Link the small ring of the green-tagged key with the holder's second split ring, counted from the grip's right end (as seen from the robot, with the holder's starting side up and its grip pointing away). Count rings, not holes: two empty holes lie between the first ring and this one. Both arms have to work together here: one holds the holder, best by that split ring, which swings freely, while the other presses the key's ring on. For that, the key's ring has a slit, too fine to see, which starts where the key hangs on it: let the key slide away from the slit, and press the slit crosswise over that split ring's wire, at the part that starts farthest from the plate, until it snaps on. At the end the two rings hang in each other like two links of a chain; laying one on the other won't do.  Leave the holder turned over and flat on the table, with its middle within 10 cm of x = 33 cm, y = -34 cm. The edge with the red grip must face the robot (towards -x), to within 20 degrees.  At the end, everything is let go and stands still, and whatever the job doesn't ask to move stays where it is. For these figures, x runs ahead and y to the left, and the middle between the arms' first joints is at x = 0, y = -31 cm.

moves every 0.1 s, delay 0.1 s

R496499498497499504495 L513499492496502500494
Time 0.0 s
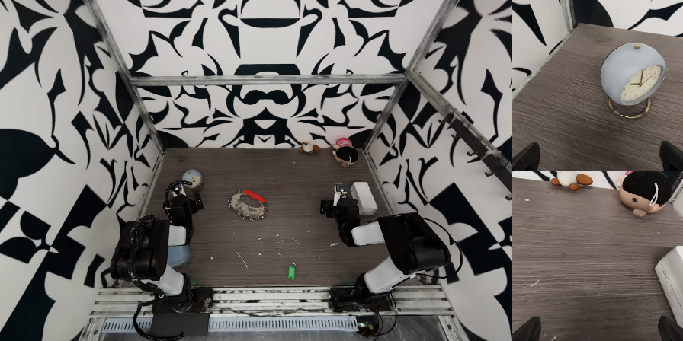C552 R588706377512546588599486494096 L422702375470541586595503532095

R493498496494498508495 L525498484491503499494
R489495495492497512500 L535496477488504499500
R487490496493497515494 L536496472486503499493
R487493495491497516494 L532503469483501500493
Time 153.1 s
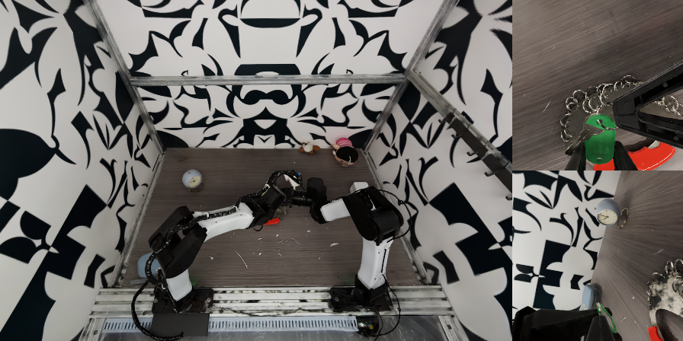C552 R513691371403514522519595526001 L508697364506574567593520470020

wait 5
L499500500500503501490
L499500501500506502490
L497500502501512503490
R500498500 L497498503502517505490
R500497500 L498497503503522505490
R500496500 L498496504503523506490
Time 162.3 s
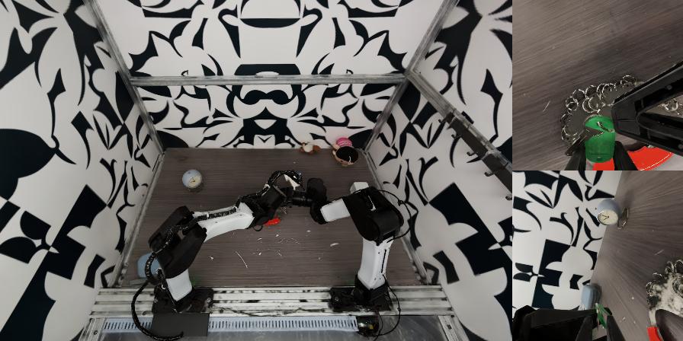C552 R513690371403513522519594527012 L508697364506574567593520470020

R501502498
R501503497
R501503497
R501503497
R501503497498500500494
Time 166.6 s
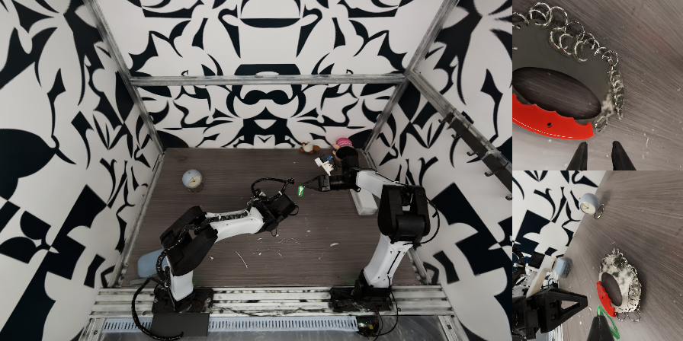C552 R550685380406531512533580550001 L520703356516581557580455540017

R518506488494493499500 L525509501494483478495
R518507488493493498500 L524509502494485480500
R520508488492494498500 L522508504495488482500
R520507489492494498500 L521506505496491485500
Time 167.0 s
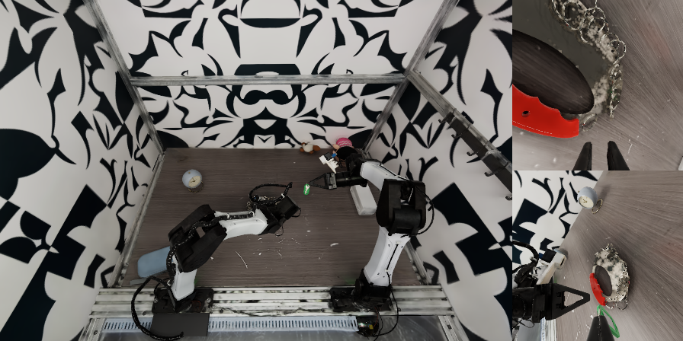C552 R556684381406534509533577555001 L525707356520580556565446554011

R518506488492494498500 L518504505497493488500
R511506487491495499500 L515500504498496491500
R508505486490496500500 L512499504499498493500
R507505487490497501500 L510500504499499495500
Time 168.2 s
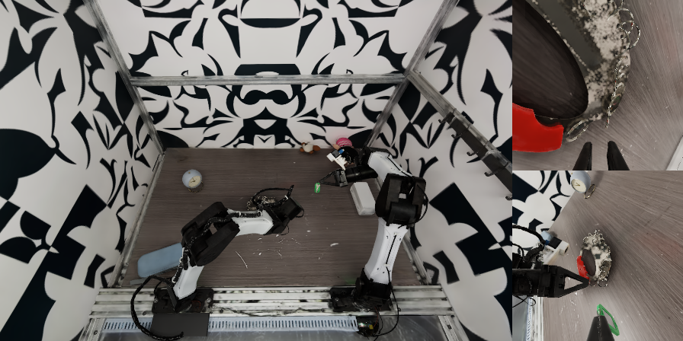C552 R567684383410543503535569564001 L531714359524579556552441561011

R500505489488500504500 L504497503
R499505489488500504500 L504497502
R499503490489500504500 L503497502
R499500492491501503500 L502499501
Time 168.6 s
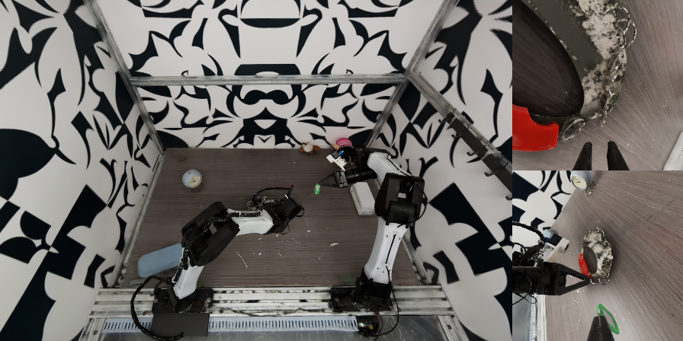C552 R567686382409542501534571561001 L532713360526579556552440561011

R499495494494501502500
R499495496496501502500
R499495498
R499496500
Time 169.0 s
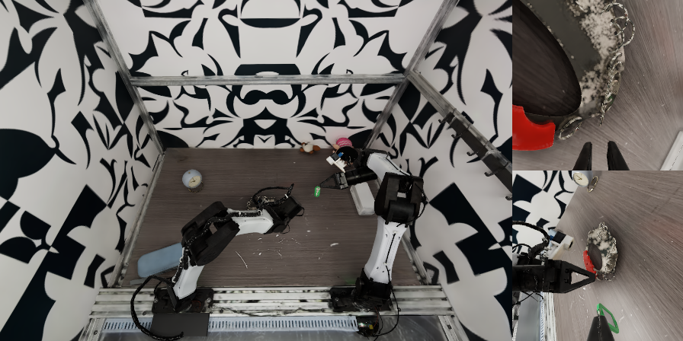C552 R567686380409541498533576557001 L532713360526579555551440561011

R499497501
R499498501
R499498501
hold
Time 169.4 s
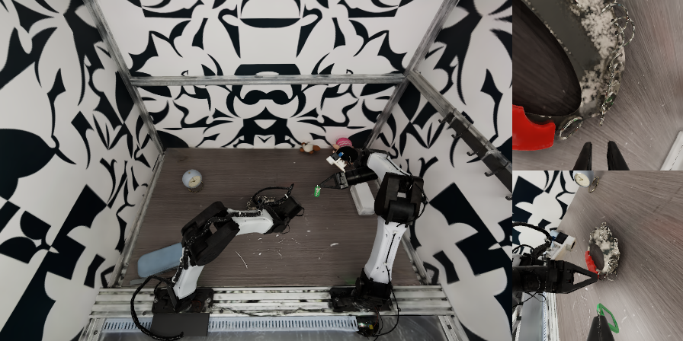C552 R567686380409541498533576556001 L532713360526579555551440562011

hold
hold
hold
L501503503
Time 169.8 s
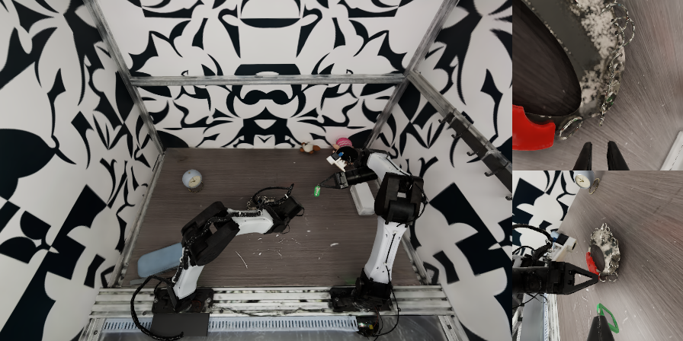C552 R567686380408540498533577555001 L532713360526579555551440562011

L503507505501499500500
L504509507
L503509507
L502506506
L502503507
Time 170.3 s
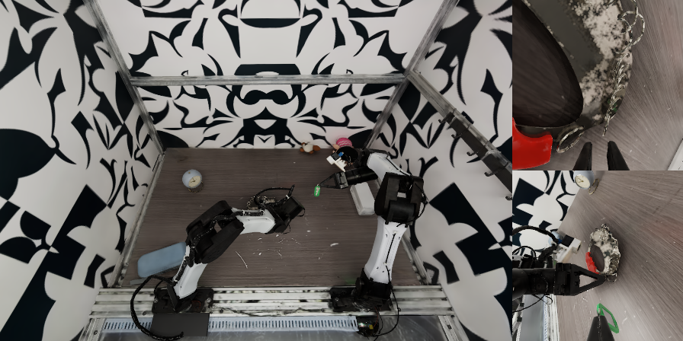C552 R567686380408540499533577555001 L533717361526579555551441562011

L503503507
L503504506
L502505506
L501504504
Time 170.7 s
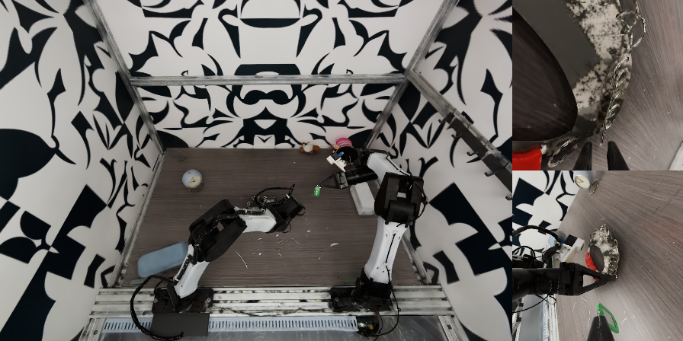C552 R567686380408540499533576556001 L534718363526579556550440562011

L501501503
hold
hold
hold
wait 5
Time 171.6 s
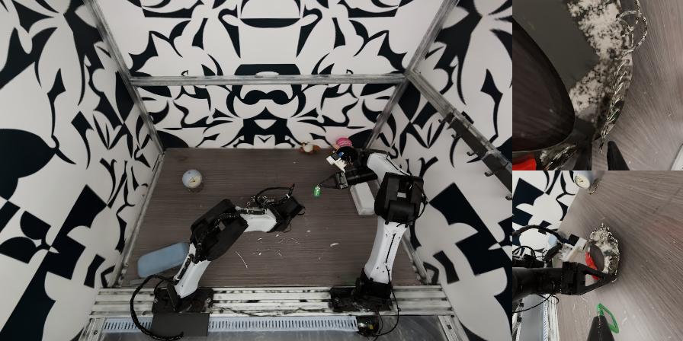C552 R567686380408540499533577555001 L534719364526579556550440562011

hold
hold
L500500500501499500489
L500500500501499500489
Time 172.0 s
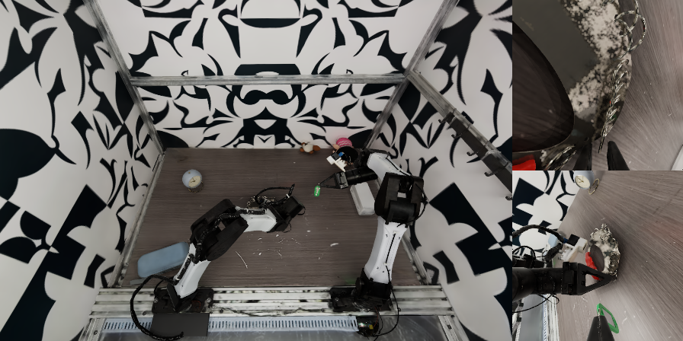C552 R567686380408540499533576556001 L534719364526579556551440561007

hold
hold
hold
hold
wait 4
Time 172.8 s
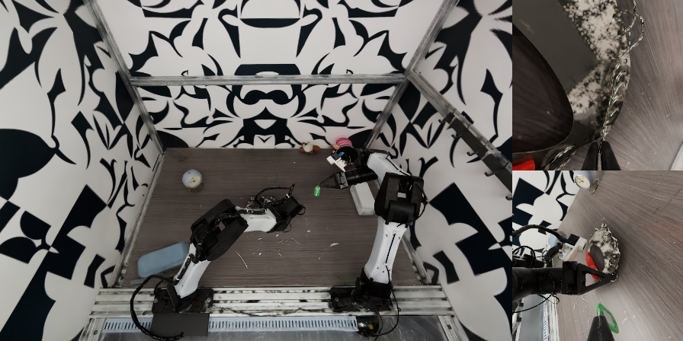C552 R567686380408540499533576556001 L534718364526578557550439561002

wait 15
L499495499
L499489499
L498480499500503502499
L496471499501506504499
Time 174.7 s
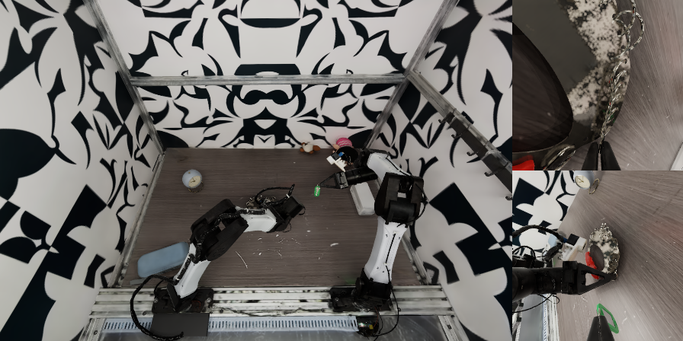C552 R567686380408540499533576556001 L534719364525578557550439561002

L494459499503510506499
L493449500505514508499
L492440502507517509499
L490438504508519509499
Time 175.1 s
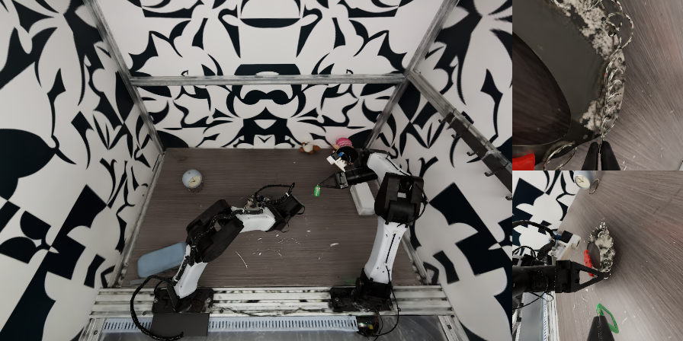C552 R567686380408540499533576556001 L531714363523580556560443557002

L488441505508520511499
L486445504508521511499
L485447503507522512499
L484448502507522512499
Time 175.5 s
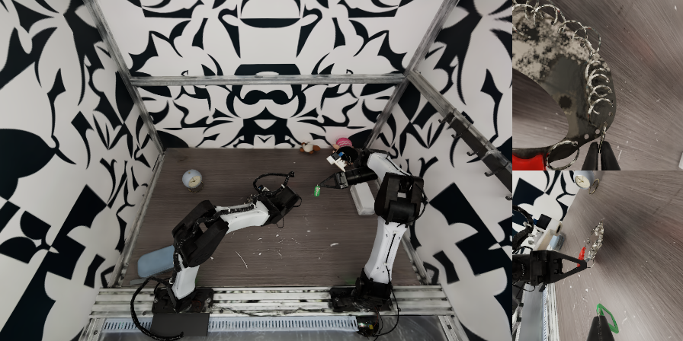C552 R567686380408540499533576556001 L526703364522579556574448543001

L482450502508522512499
L482451501508523512499
L481453501508523512499
L479456500508523512499
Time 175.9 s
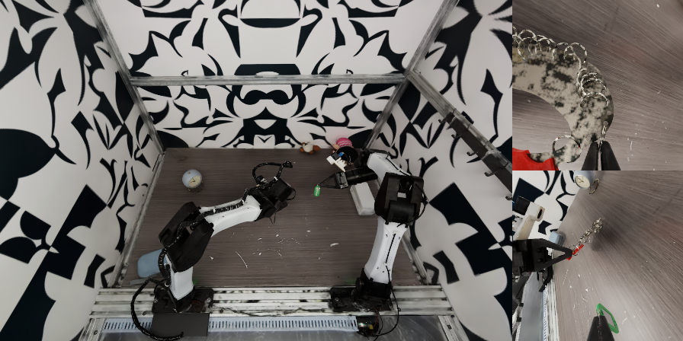C552 R567686380408540499533576556001 L520694364522580556587458526001

L479458500508523512499
L478459500508524512499
L479462499508524512499
L480465498508524512499
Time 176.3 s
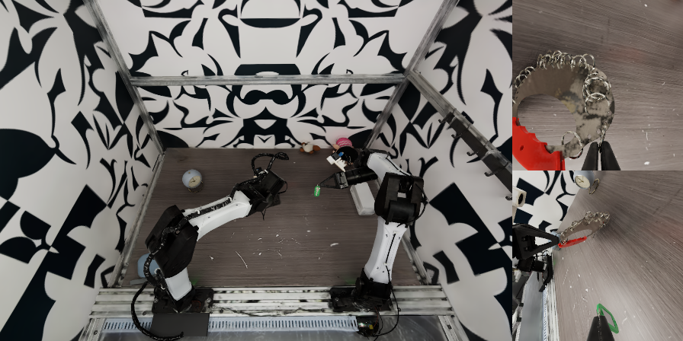C552 R567686380408540499533576556001 L513686365522580556595469507001

L484468496508524512499
L486471495508524512499
L487473495508524512499
L487474495508523512499
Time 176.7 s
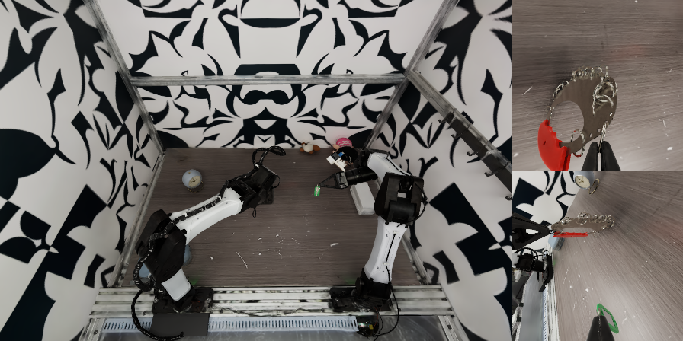C552 R567686380408540499533576556001 L508681365523580556597482487001

L487474495509523512499
L488474494509523512499
L488475494509523512499
L488475495508523512499
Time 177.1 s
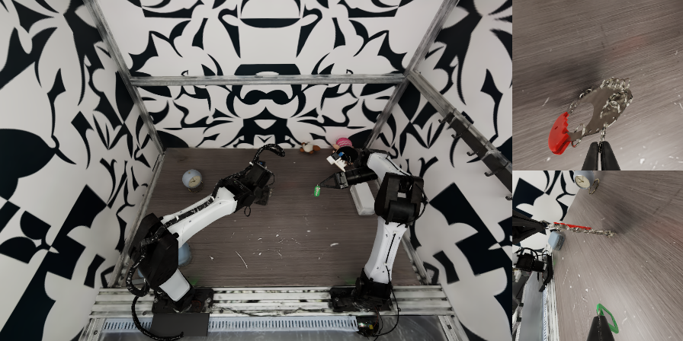C552 R567686380408540499533576556001 L504678365523580556594496467001

L489476496509523512499
L490477496509523511499
L493478496511523510499
L496479496512523509499
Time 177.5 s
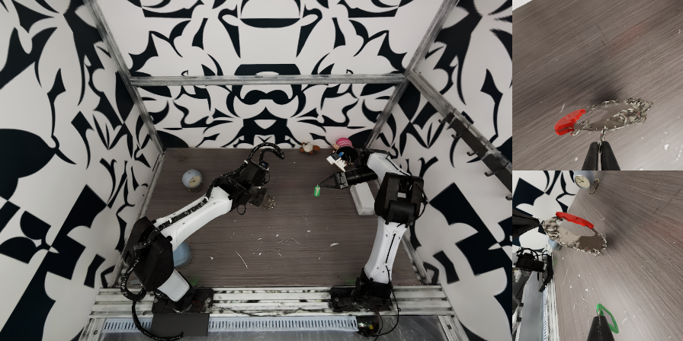C552 R567686380408540499533576556001 L501676364523580556586511450001

L499480497513523508499
L502479501515522507499
L503479503516522506499
L503479504516522506499
